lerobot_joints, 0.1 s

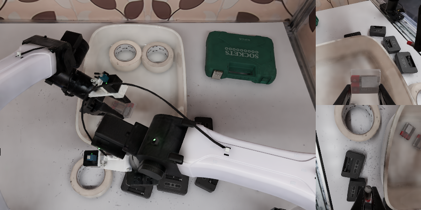R joints 67 98 81 -59 6 -23, 162 23 139, 18 18 -97, 98 -3 18, 8. L joints -18 113 84 -63 57 96, 303 61 142, -27 -79 -55, -94 35 -5, 41. Camera 0 2 729, 47 -5 -88, -4 -100 4
{"right_j1.pos": 66.7, "right_j2.pos": 98.3, "right_j3.pos": 80.8, "right_j4.pos": -59.3, "right_j5.pos": 5.8, "right_j6.pos": -23.4, "right_grip.pos": 9, "left_j1.pos": -17.6, "left_j2.pos": 112.8, "left_j3.pos": 84.1, "left_j4.pos": -62.7, "left_j5.pos": 56.9, "left_j6.pos": 95.5, "left_grip.pos": 45}

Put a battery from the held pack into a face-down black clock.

{"right_j1.pos": 70.9, "right_j2.pos": 108.2, "right_j3.pos": 85.8, "right_j4.pos": -62.9, "right_j5.pos": 8.2, "right_j6.pos": 1.6, "right_grip.pos": 0, "left_j1.pos": -17.1, "left_j2.pos": 114.0, "left_j3.pos": 82.5, "left_j4.pos": -62.9, "left_j5.pos": 56.7, "left_j6.pos": 95.6, "left_grip.pos": 27}
